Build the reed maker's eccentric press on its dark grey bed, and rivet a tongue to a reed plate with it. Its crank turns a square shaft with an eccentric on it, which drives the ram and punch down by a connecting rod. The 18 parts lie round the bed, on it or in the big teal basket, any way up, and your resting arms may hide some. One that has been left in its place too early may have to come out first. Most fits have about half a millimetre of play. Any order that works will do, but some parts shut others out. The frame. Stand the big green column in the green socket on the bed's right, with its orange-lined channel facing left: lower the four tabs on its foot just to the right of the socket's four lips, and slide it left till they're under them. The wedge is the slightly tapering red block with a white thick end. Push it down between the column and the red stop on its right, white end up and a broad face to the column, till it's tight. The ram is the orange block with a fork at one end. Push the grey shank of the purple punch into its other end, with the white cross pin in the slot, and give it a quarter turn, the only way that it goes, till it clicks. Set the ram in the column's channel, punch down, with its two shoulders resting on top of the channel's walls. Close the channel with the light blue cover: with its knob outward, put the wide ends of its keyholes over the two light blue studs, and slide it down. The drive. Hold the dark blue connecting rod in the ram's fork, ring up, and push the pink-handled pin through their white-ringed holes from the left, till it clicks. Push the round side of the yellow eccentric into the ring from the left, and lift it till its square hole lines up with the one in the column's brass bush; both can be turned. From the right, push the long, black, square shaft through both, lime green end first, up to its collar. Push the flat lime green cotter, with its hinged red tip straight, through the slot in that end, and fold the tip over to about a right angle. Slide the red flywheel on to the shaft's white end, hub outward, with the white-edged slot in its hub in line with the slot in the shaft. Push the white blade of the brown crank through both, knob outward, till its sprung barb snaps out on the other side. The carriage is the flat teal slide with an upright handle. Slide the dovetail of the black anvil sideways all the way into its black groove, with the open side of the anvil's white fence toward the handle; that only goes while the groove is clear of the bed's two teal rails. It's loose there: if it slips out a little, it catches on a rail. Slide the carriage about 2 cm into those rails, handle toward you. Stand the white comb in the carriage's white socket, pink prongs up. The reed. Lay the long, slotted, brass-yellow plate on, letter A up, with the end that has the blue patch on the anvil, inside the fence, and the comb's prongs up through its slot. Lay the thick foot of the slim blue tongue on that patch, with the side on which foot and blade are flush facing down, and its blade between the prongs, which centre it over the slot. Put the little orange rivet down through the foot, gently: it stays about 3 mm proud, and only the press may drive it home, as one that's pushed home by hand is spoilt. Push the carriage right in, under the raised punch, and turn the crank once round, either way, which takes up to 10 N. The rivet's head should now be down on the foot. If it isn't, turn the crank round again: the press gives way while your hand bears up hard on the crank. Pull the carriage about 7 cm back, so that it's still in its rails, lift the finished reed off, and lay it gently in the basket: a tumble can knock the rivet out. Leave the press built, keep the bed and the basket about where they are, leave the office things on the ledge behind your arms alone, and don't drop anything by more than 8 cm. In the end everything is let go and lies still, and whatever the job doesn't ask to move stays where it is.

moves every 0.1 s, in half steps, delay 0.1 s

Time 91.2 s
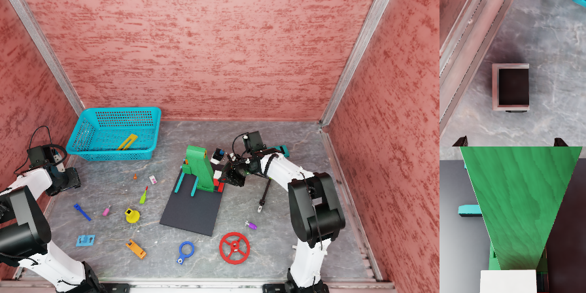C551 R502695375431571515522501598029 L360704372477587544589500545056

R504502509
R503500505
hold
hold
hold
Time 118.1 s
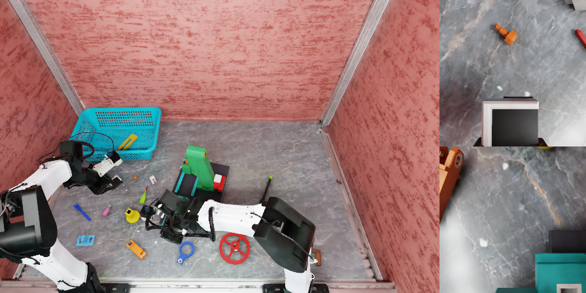C551 R457705327451586511522500597022 L405702371533589532570500429033

L587488505506560494500
L589494501504560492500
L590498498502560492500
L592498497502558492500
L593496499503558491500
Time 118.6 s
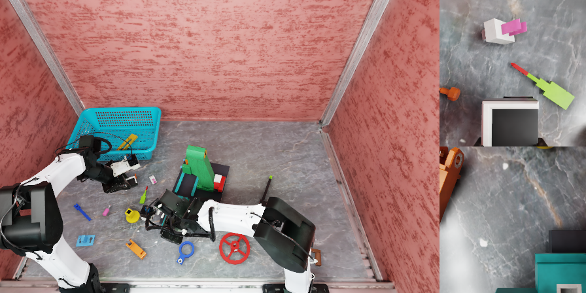C551 R457705327451586511522500597022 L420701370541589519540501409033

L593496496502558492500
L594496493501558490500
L595498492501556490500
L596498489498556489500
L568500491498540489500
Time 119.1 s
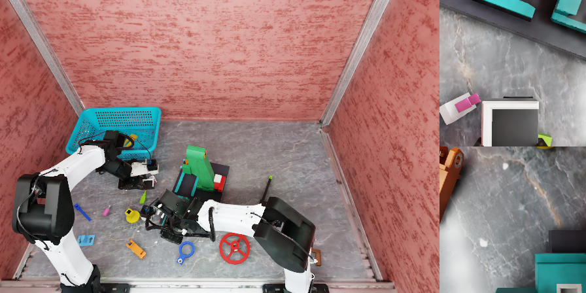C551 R457705327451586511522500597022 L437701369545589504506502400033

L563500494498536489500
L558502493498532489500
L561502498499530491500
L555502497499526491500
L544510495496520491500
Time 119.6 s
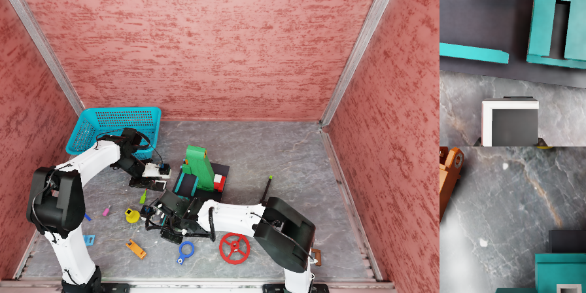C551 R457705327451586511522500597022 L446701368546589496486503401033

L529516497494514492500
L523520499494510492500
L523520499494508492500
L526518500496508491500
L526520500496508491500
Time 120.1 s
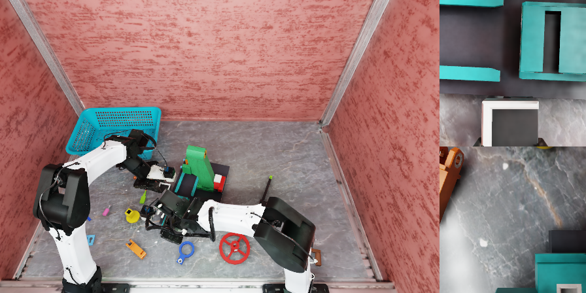C551 R457705327451586511522500597022 L448704367545589493481501402033

L526524500496508491500
L522520500496508491500
L522516500496506491500
L519512500496504491500
L519510500496504491500
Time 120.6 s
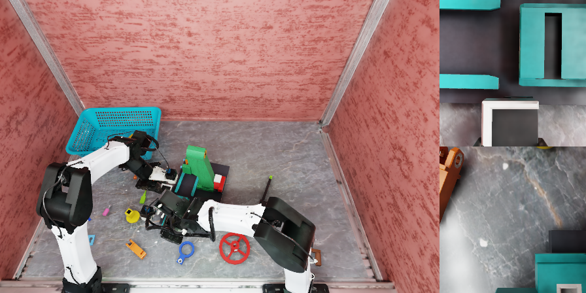C551 R457705327451586511522500597022 L449705367545589492479502402033

L518510498496504491500
L518510498496504491500
L516508499496502491500
L512504499498502494500
L507500500
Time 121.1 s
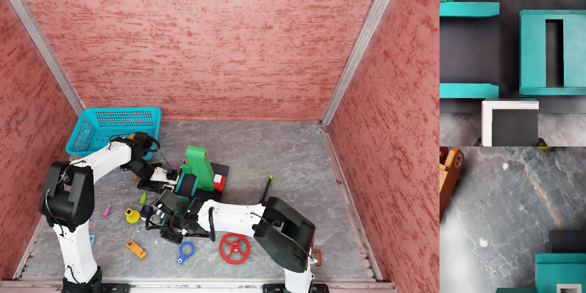C551 R457705327451586511522500597022 L451707367548587490478501403033

hold
hold
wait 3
R502506503
R504510507498502501490
R506514508
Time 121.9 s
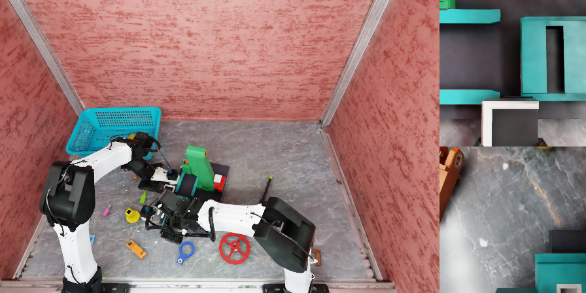C551 R457705327451586511523501597022 L452707367548587490477501403033

R505518511497502502490
R504518507
R506522506
R506526506
R507528503
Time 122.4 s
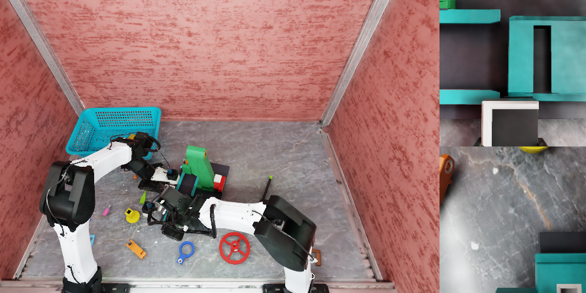C551 R457704330449585511524502597022 L452707367548587490477501403033

R508528502
R507528500
R507528500497498495490
R507528500498498494490
R506528498
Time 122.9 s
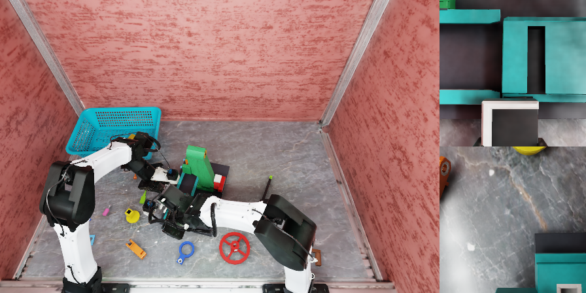C551 R457705331449585511524502597022 L452707367548587490477501403033

R506526498
R505524497
R505524497
R505522497
R503514498
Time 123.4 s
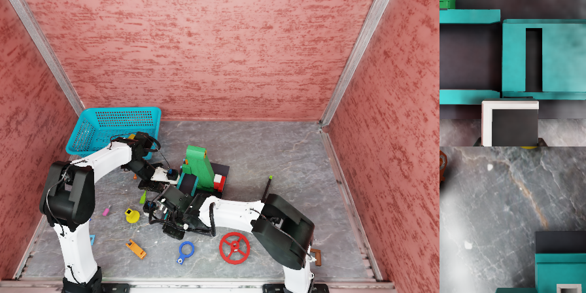C551 R457707331450586510524502597022 L452707367548587490477501403033

R503508498
R503506498
R503506498
R503504498
hold
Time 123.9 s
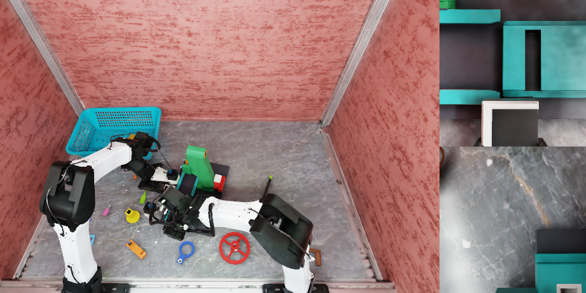C551 R458708331450586510523502597022 L452707367548587490477501403033

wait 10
R501502497
R503502501
R503502505
R504502507
R504500507
R503500508
R504500509
R504500509
R502500511
R502500511
R501500512
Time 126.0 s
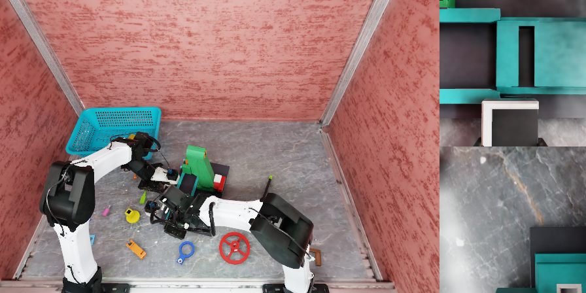C551 R459708332451586511524501597022 L452707367548587490477501403033

R499500510
R498500508
R498500508
R498500508
R497500507
R497500507
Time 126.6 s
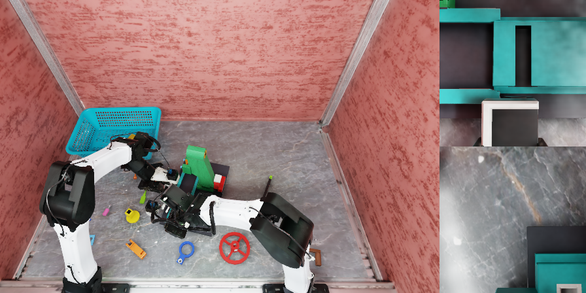C551 R459708332451586511523501597022 L452707367548587490477501403033

R497500507
R498500504
hold
hold
R498498497
